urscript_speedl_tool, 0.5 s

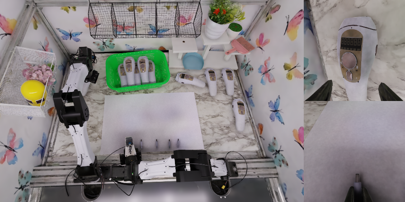R -108 873 161, -24 58 78, 97 14 20, 9. L -372 812 550, -35 89 29, 90 40 -15, 69. Camera 894, 1 90 44, 100 -2 0

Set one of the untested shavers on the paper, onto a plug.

speedl(in_tool([0.000, 0.000, 0.000, 0.00, 0.00, 0.00]), a=5) # right
rq_move(255) # right
speedl(in_tool([-0.022, -0.002, 0.053, 0.00, 0.00, -0.01]), a=5) # left
rq_move(68) # left
